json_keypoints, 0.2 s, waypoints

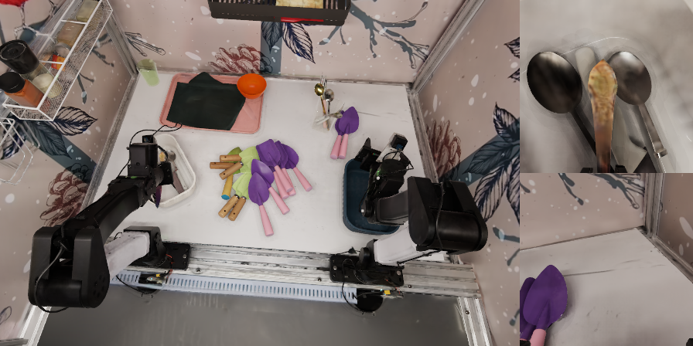R 356 -355 124, 95 -25 -18, -27 -96 -7, 88. L 257 339 54, 59 17 -79, 23 -97 -3, 11. Camera -131 -3 843, 45 2 -89, 7 -100 1
{"right": {"points": [241.5, -325.1, 145.4, 370.0, -303.3, 127.6, 341.2, -406.9, 119.7]}, "left": {"points": [186.2, 318.5, 149.1, 260.7, 323.6, 53.9, 253.6, 353.5, 55.0]}}

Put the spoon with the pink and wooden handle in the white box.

{"right": {"points": [241.5, -325.0, 145.4, 370.0, -303.2, 127.6, 341.3, -406.8, 119.7]}, "left": {"points": [199.1, 318.7, 149.5, 287.4, 330.7, 68.6, 282.6, 350.1, 68.6]}}
